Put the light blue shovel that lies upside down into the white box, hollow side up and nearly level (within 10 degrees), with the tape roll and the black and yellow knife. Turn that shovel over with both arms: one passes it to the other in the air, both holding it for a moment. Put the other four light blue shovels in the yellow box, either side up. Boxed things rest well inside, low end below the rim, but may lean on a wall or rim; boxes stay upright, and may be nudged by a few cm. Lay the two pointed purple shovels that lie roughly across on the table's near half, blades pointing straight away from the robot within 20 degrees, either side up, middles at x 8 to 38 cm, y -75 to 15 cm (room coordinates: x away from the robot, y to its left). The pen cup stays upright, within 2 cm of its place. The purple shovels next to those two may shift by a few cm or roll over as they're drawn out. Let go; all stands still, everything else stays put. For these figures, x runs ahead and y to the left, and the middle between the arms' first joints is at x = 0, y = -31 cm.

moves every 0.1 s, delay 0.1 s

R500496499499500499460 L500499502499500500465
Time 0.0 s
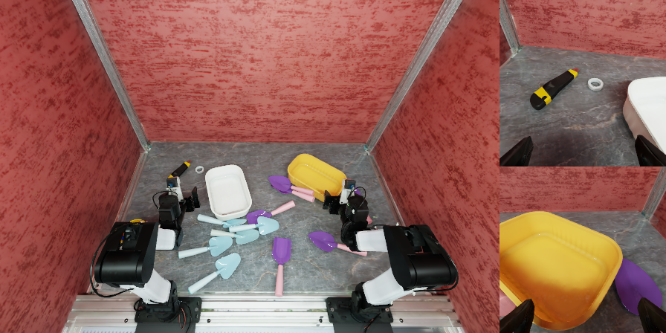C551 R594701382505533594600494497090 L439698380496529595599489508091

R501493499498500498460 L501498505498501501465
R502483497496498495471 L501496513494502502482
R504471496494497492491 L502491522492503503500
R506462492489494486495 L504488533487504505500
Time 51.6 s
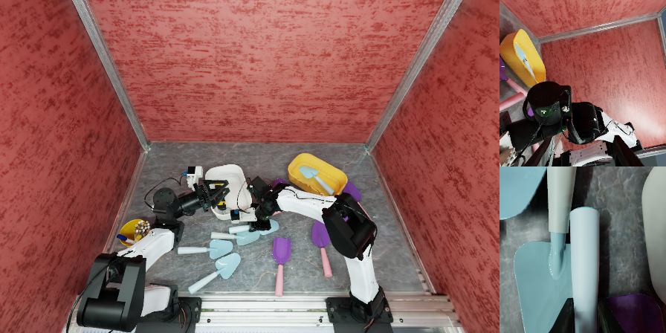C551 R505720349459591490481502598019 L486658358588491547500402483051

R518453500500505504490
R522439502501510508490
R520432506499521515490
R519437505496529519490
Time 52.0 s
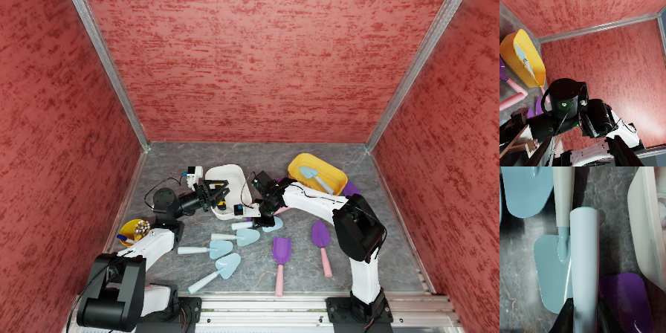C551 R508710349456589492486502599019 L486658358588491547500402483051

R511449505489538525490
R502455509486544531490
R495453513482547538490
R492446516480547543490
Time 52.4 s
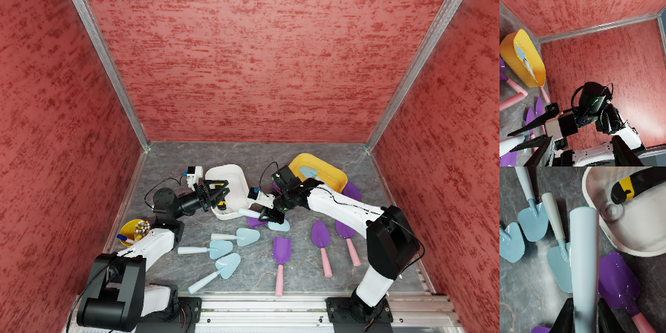C551 R513697350438579503522514597019 L486658358588491547500402483051

R492438517478543549490 L503500499
R493432517476539552490 L505500499
R497428513473532555490 L512499496500501499500
R499424510472526557490 L518498495
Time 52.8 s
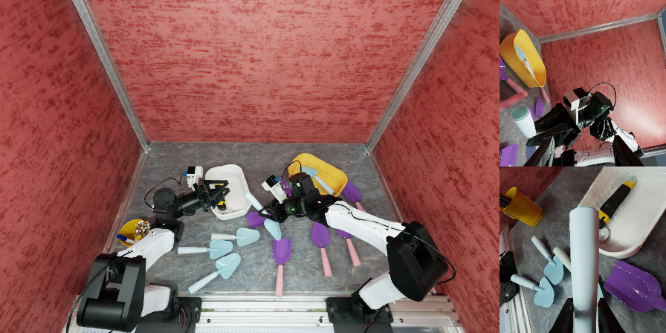C551 R513688351418554518549551571019 L486658358588491547500402483051

R504421503471518557490 L526497492499501498500
R507418498472512556490 L529497492499500498500
R510421494477506550490 L527497494
R511425491482502545490 L523498496499499499500
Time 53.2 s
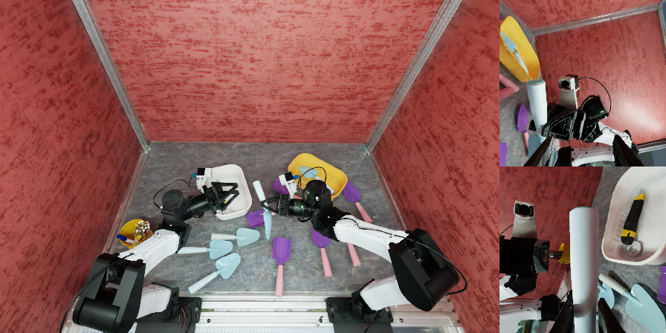C551 R513676352406521526529590533019 L495657354590490543497402483051

R511435491489500535490 L515499499
R511447491494499527490 L510498501
R509461494499500518490 L505497502
R508473496502501511490 L503497503
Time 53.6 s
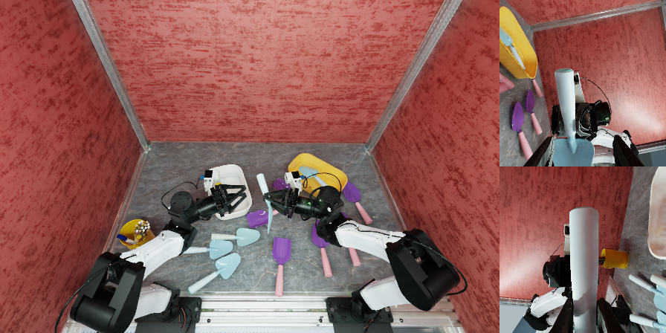C551 R514663350403497525501599516019 L500657353590491543497401484051

R507481498504502507490 L502497502
R507485499505503505490 L502496501
R507487499505503505490 L503496501
R507488500505503504490 L503496501
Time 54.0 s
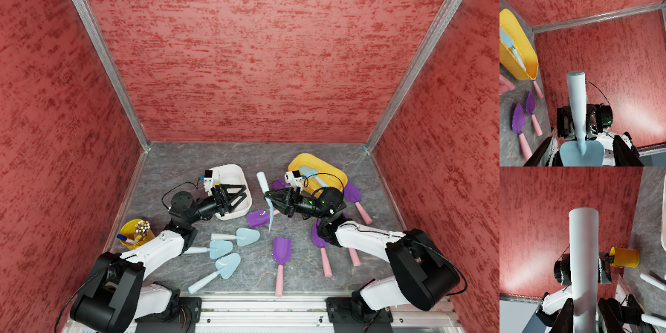C551 R514660349403493524496599514019 L500657353589491544497401484051

R507488500505503504490 L502496501
R505489500504502503490 L501496501
R503491500503502502490 L501496501
R502494500 L501496501
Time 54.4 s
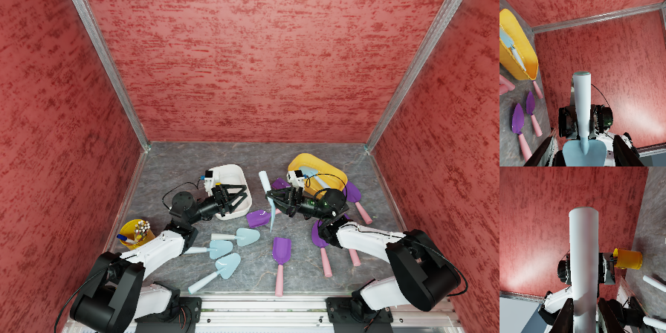C551 R516658349404489524493598516019 L501657353589491544497401484051

R501498501 L501497501
R500501502
R500503502
R500503501
